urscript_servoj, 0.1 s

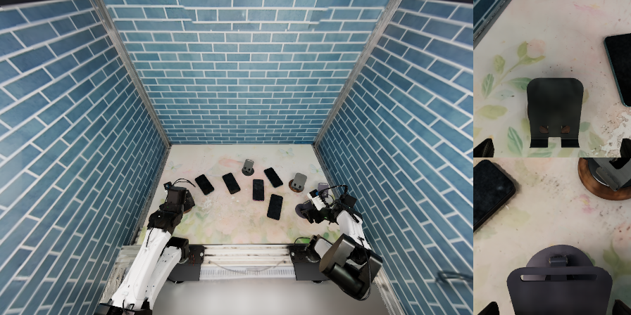R joints -39 59 27 -45 -35 -60, 195 -339 64, 51 33 -79, 45 -89 -8, 83. L joints -9 38 34 -49 -21 -29, 208 335 150, 62 28 -74, 45 -89 3, 93. Camera -115 51 871, 64 -1 -77, -1 -100 0
servoj([-0.6810, 1.0275, 0.4654, -0.7832, -0.6176, -1.0519]) # right
rq_move(27) # right
servoj([-0.1555, 0.6563, 0.5901, -0.8524, -0.3750, -0.5050]) # left
rq_move(0) # left

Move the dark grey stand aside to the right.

servoj([-0.8049, 0.9850, 0.6055, -1.1182, -0.6448, -1.2523]) # right
rq_move(26) # right
